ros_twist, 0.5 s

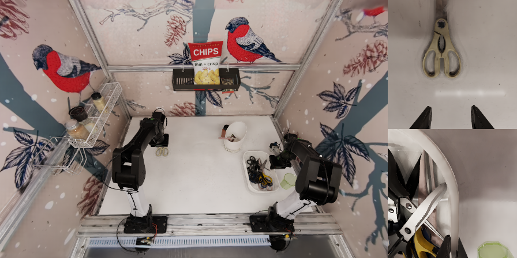R 267 -378 61, 5 11 -99, 0 -99 -11, 2. L 384 258 122, 20 0 -98, 0 -100 0, 41. Camera -148 70 883, 65 0 -76, -1 -100 0

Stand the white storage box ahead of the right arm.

right_twist: {linear: {x: 0.007, y: -0.004, z: 0.005}, angular: {x: -0.02, y: -0.04, z: -0.01}}
right_gripper: {position: 0.040}
left_twist: {linear: {x: 0.000, y: 0.000, z: 0.000}, angular: {x: 0.00, y: 0.00, z: 0.00}}
left_gripper: {position: 0.040}
